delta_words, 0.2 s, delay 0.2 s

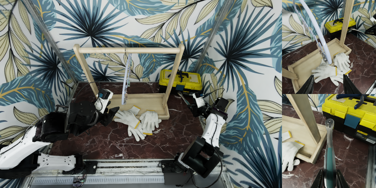R 339 666 431, -35 58 74, 92 4 40, 21. L -123 470 298, 50 44 75, 82 5 -58, 49. Camera 888, 1 78 62, 100 -2 0

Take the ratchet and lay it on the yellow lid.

R right 30 up 19 away 61 tipaway 1 cw 17 tipright 2 close 21 L left 1 up 27 away 16 tipaway 3 ccw 8 tipright 2 open 1
